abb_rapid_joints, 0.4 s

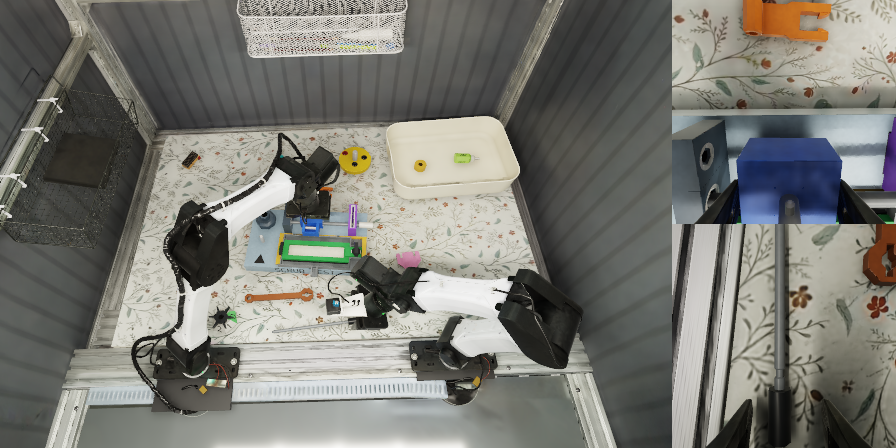R joints 55 70 26 -22 -17 -37, 94 -75 25, -3 49 -87, 99 11 3, 49. L joints -40 120 102 -59 -8 -34, 362 25 90, 25 -4 -97, -10 -99 1, 60. Camera -182 -48 959, 50 1 -86, -3 -100 -3
T_ROB_R: MoveAbsJ [55.3,69.9,25.9,-21.9,-16.9,-37.3], vmax, fine, tool0;
T_ROB_R: g_MoveTo 49.0;
T_ROB_L: MoveAbsJ [-40.3,119.7,101.6,-59.0,-7.6,-34.2], vmax, fine, tool0;
T_ROB_L: g_MoveTo 60.0;

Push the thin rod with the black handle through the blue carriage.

T_ROB_R: MoveAbsJ [55.2,69.8,25.0,-21.8,-17.8,-37.4], vmax, fine, tool0;
T_ROB_R: g_MoveTo 49.7;
T_ROB_L: g_MoveTo 58.1;
